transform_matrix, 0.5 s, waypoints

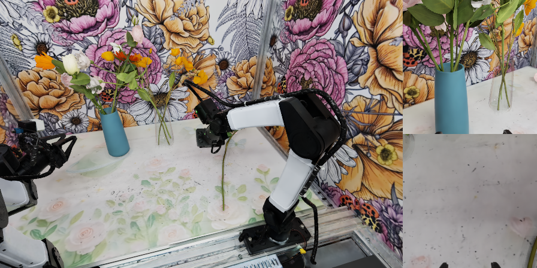R 362 -176 124, 63 3 -77, -6 -99 -9, 32. L 338 286 244, 82 -57 8, -57 -82 2, 45. Camera -284 7 633, 80 -20 -57, -25 -97 0
right matrix: 0.773 -0.062 0.631 0.362 -0.104 -0.994 0.030 -0.176 0.626 -0.089 -0.775 0.124; gripper: 0.032
left matrix: -0.053 -0.575 0.816 0.338 0.057 -0.818 -0.572 0.286 0.997 0.017 0.076 0.244; gripper: 0.045

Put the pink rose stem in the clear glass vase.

right matrix: 0.930 -0.264 0.256 0.316 -0.259 -0.964 -0.054 -0.226 0.261 -0.016 -0.965 0.091
left matrix: -0.053 -0.575 0.817 0.338 0.057 -0.818 -0.572 0.286 0.997 0.017 0.076 0.244
